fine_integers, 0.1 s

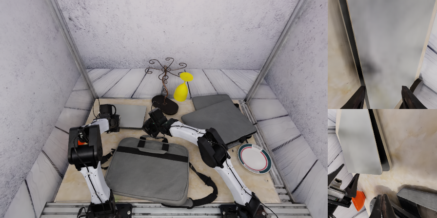R 430 178 63, 35 65 -68, -34 -59 -74, 0. L 483 352 53, 61 -5 -79, 79 -7 61, 50. Camera -128 63 876, 66 0 -75, 0 -100 1
43042,17765,6276,-22511,5916,-2393,0,48328,35158,5323,19093,17541,5962,5021

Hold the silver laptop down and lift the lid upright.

43043,17765,6277,-22511,5916,-2393,0,48435,35184,5782,19081,17407,6040,5002
